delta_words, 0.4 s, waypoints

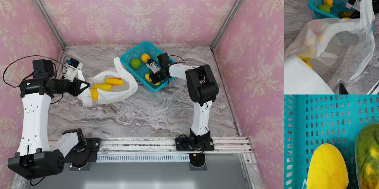R 71 841 578, -45 85 29, 76 18 63, 33. L -257 613 390, 54 67 51, 81 -25 -53, 20. Camera 872, 1 88 48, 100 -1 0

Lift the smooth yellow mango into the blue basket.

R left 7 down 2 away 6 tipaway 2 ccw 1 tipleft 2 open 25 L right 0 close 9
